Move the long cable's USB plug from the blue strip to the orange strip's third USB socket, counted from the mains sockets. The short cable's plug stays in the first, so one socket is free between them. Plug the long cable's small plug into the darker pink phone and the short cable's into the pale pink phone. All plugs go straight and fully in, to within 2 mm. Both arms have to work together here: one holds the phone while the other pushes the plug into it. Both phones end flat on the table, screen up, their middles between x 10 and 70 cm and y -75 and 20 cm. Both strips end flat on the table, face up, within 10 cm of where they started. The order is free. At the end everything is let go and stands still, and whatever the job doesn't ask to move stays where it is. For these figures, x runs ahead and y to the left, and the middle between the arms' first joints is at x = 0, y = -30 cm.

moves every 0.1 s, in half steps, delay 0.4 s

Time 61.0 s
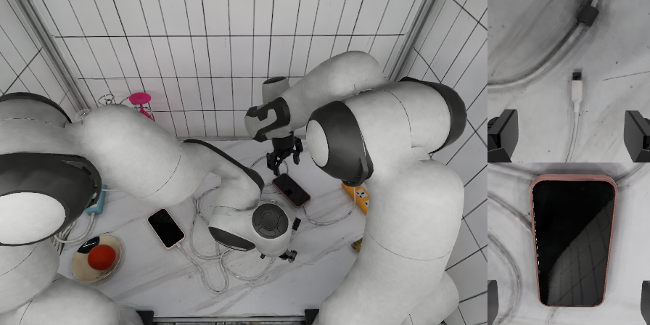C551 R537700405519595475580500560085e548571326 L518705334510597521587502451059e434564308

R510552506 L524544503
R510544506 L524538503
R509540509 L522534502
R507538510 L519534501
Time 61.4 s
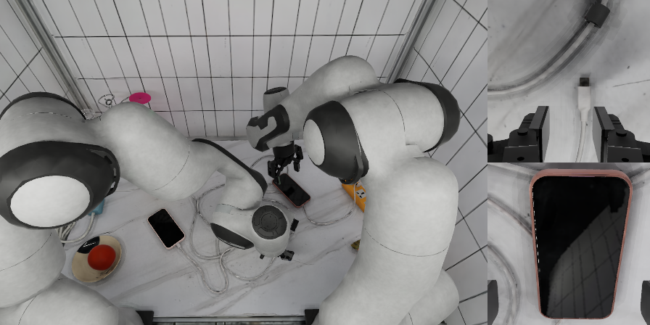C551 R538707402519595474580500560085e547572328 L518711336509597520587502452025e436567313

R506538508 L519532501
R506538508 L518534500
R506536508 L518530500
R507530510 L518526500
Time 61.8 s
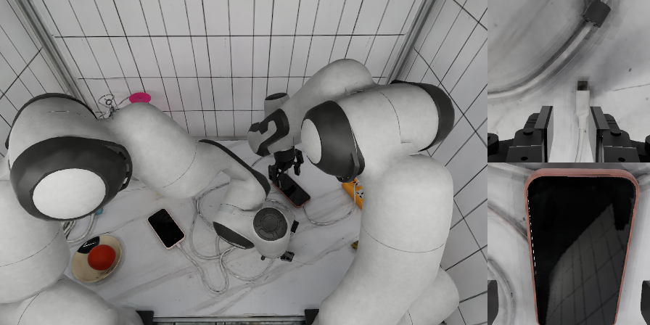C551 R539711401519595474580500560085e547574330 L519714336509598520588501452023e438569316

R506524511 L516522501
R504520512 L517518502
R504518512 L517516502
R503518510 L514516501
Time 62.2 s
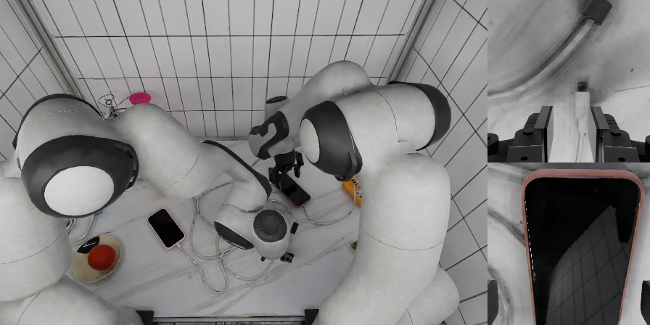C551 R539714401519595474580500560085e547574331 L519716336509598520588501452023e439571317

R501514506 L511512499
R499508503 L506508499
R496502502
R496498502
